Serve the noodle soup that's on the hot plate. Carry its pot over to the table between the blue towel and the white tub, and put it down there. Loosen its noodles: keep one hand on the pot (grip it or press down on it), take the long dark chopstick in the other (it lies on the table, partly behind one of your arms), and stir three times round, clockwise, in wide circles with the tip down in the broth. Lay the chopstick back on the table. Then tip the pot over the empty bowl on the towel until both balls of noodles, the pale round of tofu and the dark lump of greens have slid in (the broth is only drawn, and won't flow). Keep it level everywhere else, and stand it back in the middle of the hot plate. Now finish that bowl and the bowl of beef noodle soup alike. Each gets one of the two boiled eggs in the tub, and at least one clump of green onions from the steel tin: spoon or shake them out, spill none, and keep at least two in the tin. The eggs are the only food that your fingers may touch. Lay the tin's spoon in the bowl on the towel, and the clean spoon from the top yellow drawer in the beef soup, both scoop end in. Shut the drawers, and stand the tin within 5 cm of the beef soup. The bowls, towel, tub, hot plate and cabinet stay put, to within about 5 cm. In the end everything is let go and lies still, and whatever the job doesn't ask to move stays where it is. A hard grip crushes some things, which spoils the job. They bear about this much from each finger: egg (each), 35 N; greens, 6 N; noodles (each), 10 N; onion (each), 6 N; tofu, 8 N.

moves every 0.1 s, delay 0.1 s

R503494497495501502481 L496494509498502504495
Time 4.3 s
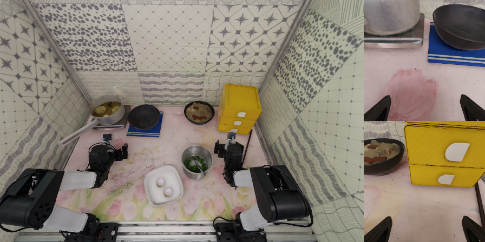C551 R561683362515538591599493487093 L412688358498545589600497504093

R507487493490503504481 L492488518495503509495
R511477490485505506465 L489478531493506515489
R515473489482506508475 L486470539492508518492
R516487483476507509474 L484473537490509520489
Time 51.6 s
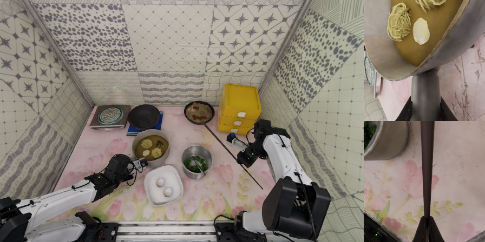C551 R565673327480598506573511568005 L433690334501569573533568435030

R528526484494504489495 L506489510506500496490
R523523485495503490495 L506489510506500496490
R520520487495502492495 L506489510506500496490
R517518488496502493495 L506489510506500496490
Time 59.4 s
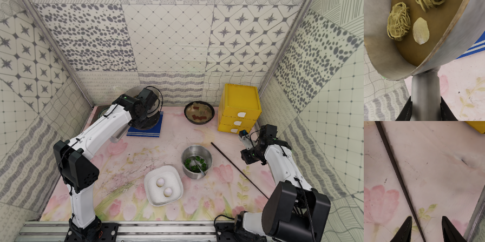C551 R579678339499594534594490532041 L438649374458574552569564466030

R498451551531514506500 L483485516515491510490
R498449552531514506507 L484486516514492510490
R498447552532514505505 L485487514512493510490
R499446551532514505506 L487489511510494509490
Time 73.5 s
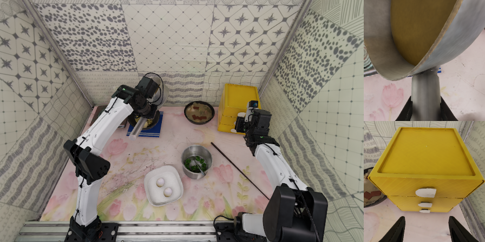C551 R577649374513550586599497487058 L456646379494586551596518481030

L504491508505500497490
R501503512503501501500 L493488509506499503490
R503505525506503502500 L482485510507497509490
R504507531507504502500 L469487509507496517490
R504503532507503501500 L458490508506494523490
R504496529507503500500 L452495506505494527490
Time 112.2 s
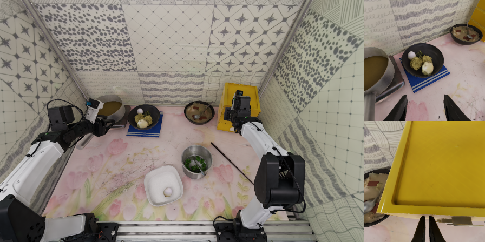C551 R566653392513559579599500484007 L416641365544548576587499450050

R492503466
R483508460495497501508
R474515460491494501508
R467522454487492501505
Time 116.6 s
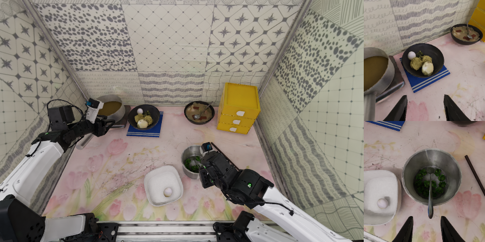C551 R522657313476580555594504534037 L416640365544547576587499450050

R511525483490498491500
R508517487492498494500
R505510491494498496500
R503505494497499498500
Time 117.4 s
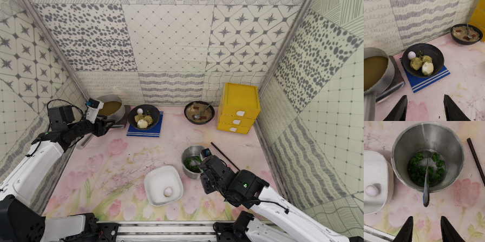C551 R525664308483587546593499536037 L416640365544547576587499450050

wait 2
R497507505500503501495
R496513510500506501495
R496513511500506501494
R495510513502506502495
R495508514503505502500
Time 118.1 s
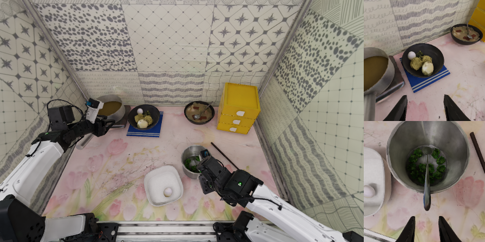C551 R524668308485589544594499534031 L416640365544547576587499450050

R496506515504505503500
R497504514504504502500
R498503513504503502500
R498503512503503502500
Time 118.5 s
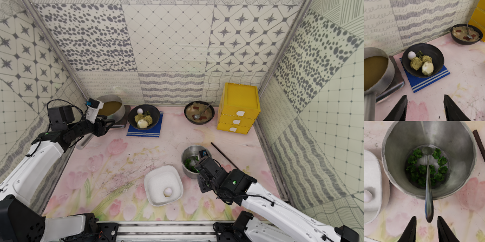C551 R523672310485588544595499532029 L416640365544547576587499450050

R499504512503503501500
R498505512503502501500
R498504511503502501500
R499502510503502501500
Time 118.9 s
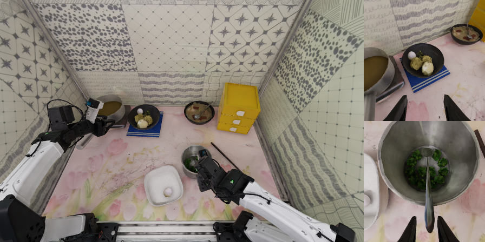C551 R523674312486588545595500531029 L416640365544547576587499450050

R499499509
R500498508
R500498507
R500498506
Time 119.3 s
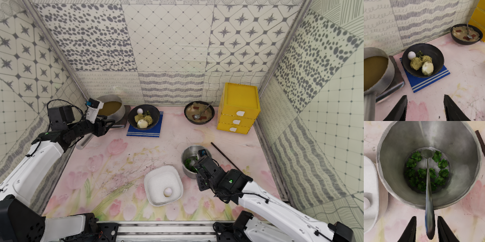C551 R522674313485588546595500530029 L416640365544547576587499450050

R501498506502501500495
R501498505501501500495
R501498504501500500493
R500499502501500500493
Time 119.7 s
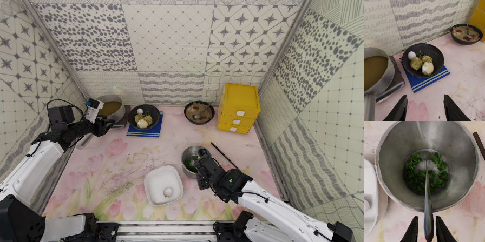C551 R523674314485587547596500529023 L416640365544547576587499450050

R499498501501500500493
R500498500501500500493
R500499500500500500493
R500499500500500500494
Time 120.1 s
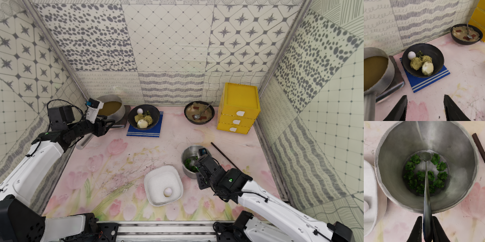C551 R523674314485587547596500529014 L416640365544547576587499450050

R499499500500500500495
R500499500500500500495
R500499500500500500495
R500499500500500500506
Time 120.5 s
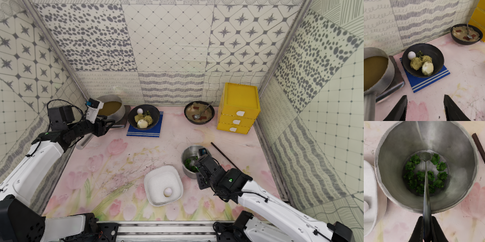C551 R523674314485587547596500529011 L416640365544547576587499450050

hold
hold
hold
R501487496
R502475491
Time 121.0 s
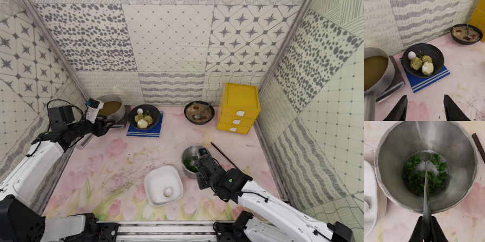C551 R523674314486587547596500529011 L416640365544547576587499450050

R504460489503500501500
R505452487506501502500
R506450491512502503500
R506451496516502504500
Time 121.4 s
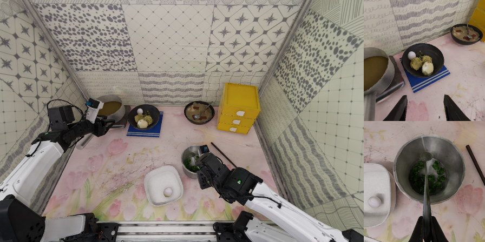C551 R522661312482584552595501531011 L416640365544547576587499450050

R498462510516504503500
R489470522514505502500
R482477528511505502500
R473485533509504503500
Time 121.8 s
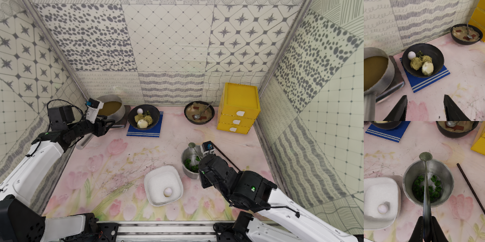C551 R521650314480575563595499530011 L416640365544547576587499450050

R469488536507503504500
R466488538506502504500
R474487530506502505500
R474488530506501505500
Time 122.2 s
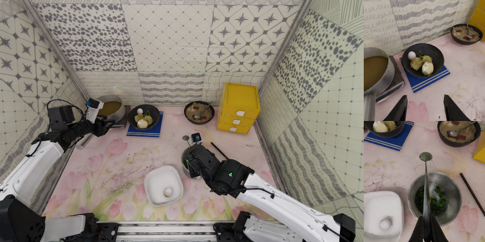C551 R512650323483574565596497528011 L416640365544547576587499450050

R474489531505502504500
R468490538505502504500
R475492529504502503500
R476493529504502503500
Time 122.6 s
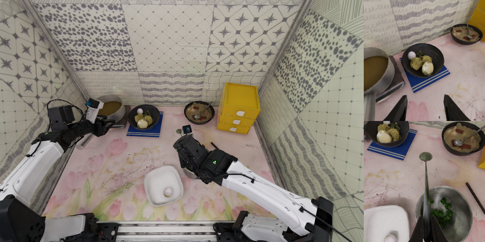C551 R503649332483573567596497527011 L416640365544547576587499450050

R474492531505502504500
R469492538505502504500
R477495529504502503500
R477496529504502503500
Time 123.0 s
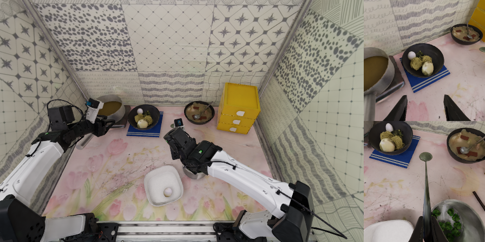C551 R495649340484572568597498526011 L416640365544547576587499450050

R475496531504502503500
R469497537504502503500
R477498529504502502500
R478500528504502502500
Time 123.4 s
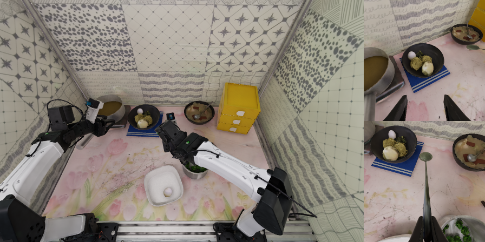C551 R487650349484571569597498525011 L416640365544547576587499450050

R477500530504502502500
R471501537504502503500
R478502530503502502500
R479504529503502502500
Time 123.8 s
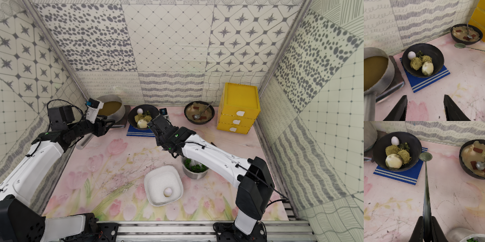C551 R479652357484570570597498524011 L416640365544547576587499450050

R477503530503502502500
R472505536504502502500
R480506528503502501500
R481508527502502500500
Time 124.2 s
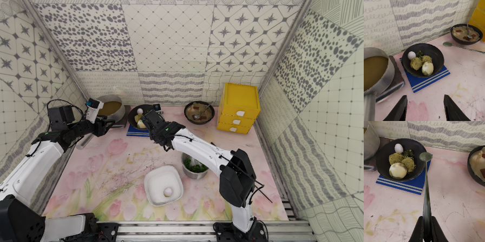C551 R472653364484569571597499523011 L416640365544547576587499450050

R479506530502503501500
R473506536503503501500
R483510526
R489519520500502498500
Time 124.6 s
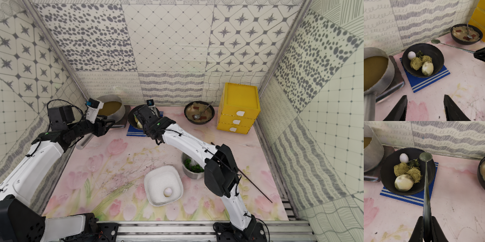C551 R462655375483566573598501522011 L416640365544547576587499450050

R493522517499502498500
R490520520
R492519518
R496519513
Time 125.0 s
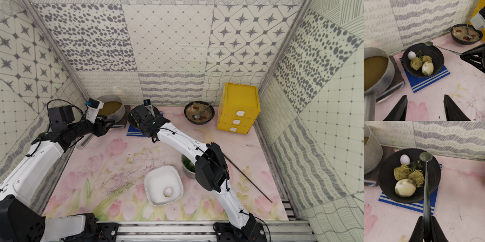C551 R458660380484566573598500521011 L416640365544547576587499450050

R499517509
R500515508
R499514509
R499515509
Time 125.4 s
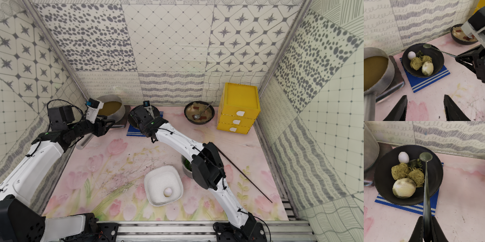C551 R457664381485567573598499521011 L416640365544547576587499450050

R498515509
R498515509
R498515508
R499514507
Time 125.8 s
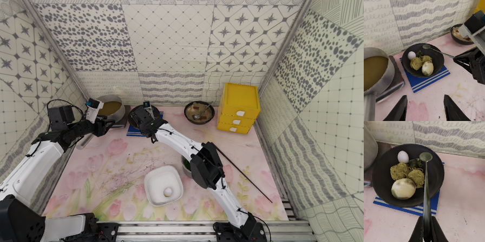C551 R457666382485567573598499520011 L416640365544547576587499450050

R500512506
R501511506
R501511505
R501511505
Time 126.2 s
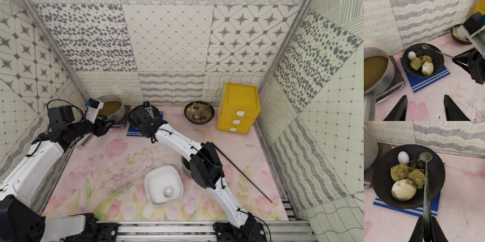C551 R456667383485566573598500520011 L416640365544547576587499450050

R501512504
R501511504
R501508502
R500503501
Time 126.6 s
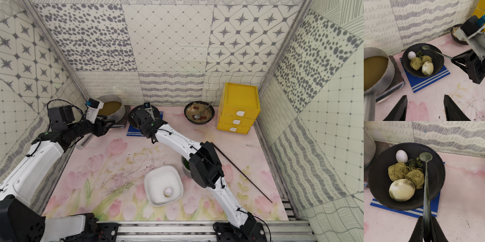C551 R457669384486567573598499520011 L416640365544547576587499450050

hold
R499498500
R500498500
hold
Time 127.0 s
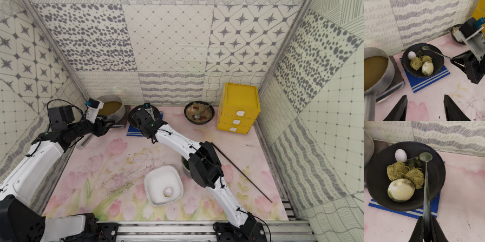C551 R457670384486567573598499520011 L416640365544547576587499450050

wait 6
R501506499
R502514499
R504520498
R503516500
R501502502503500503500
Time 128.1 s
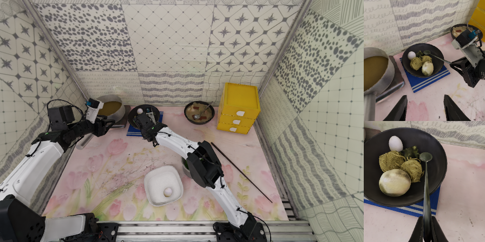C551 R458678383487569572598497520011 L416640365544547576587499450050

R501492503503501503500
R501488502502501502514
R502487501501501502511
R502487501501501502506
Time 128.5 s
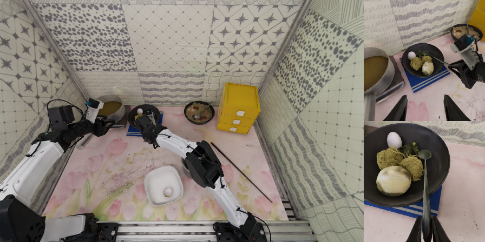C551 R458681383487568572598497520015 L416640365544547576587499450050

R502487501
R501488501
R501488500
R500488500501500502509
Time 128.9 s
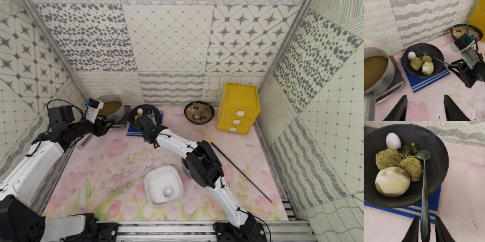C551 R458680384487568573598497520022 L416640365544547576587499450050

R500491500501500501509
R500496499500500501506
hold
R500503499
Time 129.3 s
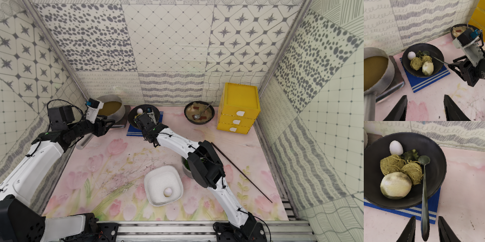C551 R458677384486566574598499520031 L416641365544547576587499450050

R500503499
R502492489
R503481479
R504474467498498499500
R503471461497496498500
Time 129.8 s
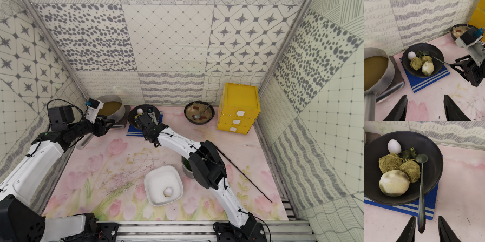C551 R460676382487567573598499519031 L416641365544547576587499450050

R501479459495494497500
R501492455491492494510
R503503452488490492510
R503509449485488490505
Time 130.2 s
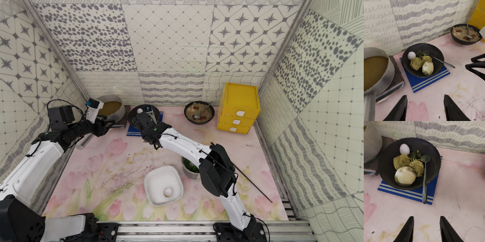C551 R461663371484568571597499524038 L416641365544547576587499450050

R503509446484486490506
R503506445484485490506
R504506445484485490500
R506509444484485490505
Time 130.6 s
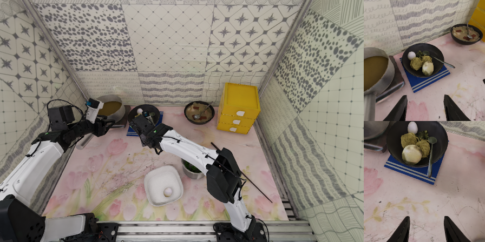C551 R462661357482578560594496534046 L416641365544547576587499450050

R508513443483484490505
R510516445484485490500
R512519446484484490500
R513522447484484490500
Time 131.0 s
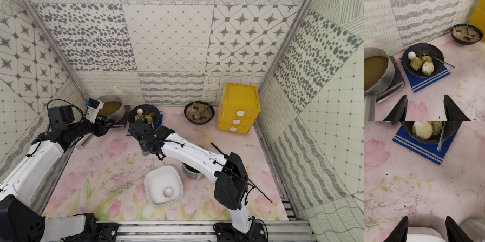C551 R464660344480585549590495544050 L416641365544547576587499450050

R514523447484484490500
R515526449484485491500
R516528450485485491500
R518530451485485491500
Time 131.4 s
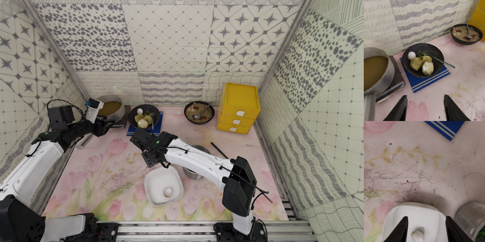C551 R469665329482592534582495556050 L416641365544548576587499450050

R512524462488487493500
R512523462488488494500
R513524462488488494500
R515526459488487494500
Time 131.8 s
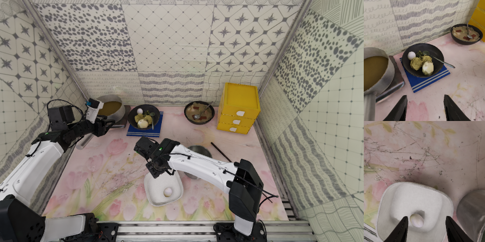C551 R474670320485596524577496563050 L416641365544548576587499450050

R513523463488488495500
R510520468490489495500
R508517473491490496500
R507515475492491496500
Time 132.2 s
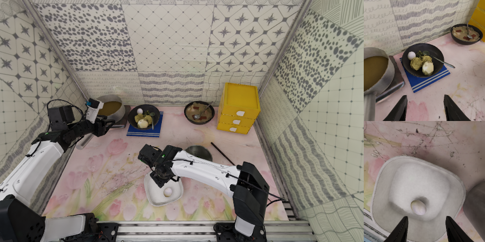C551 R479676311488598513571499570050 L416641365544548576587499450050

R507514477493492497500
R506512480493493497500
R505512481494494497500
R504511482494494497500
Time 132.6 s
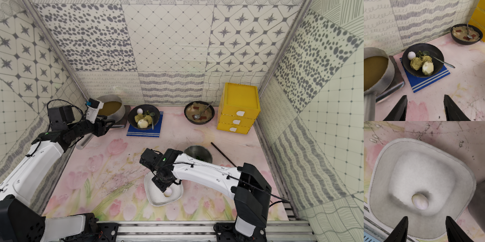C551 R480679307490599509568500573050 L416641365544548576587499450050

R505512482494494497500
R505511482494494497500
R504509485495495497500
R503508487496495498500
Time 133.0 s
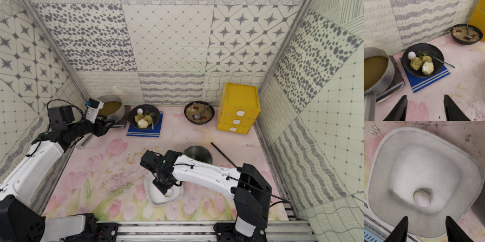C551 R481680305491599507566501575050 L416641365544548576587499450050

R503507488496496498500
R503507489496496498500
R502507490496496498500
R502507490496496498500
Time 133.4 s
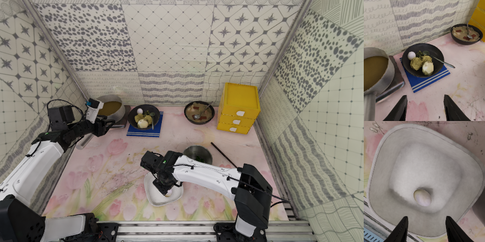C551 R482680304490599506566502575050 L416641365544548576587499450050

R502507491497497498500
R502506493497498498500
R502504496
R502503499
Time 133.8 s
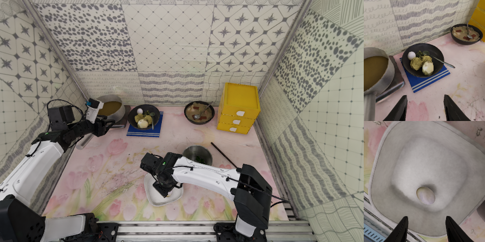C551 R482681302491600504564503577050 L416641365544548576587499450050

R501503500
R501503501
R501503501
R501503501
R501502501
R501502501
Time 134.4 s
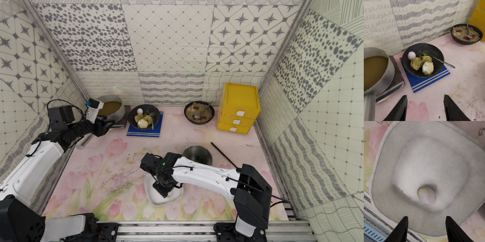C551 R482681301491600503563504577050 L416641365544548576587499450050

hold
hold
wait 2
R499501500500495501500
R499503500500490501500
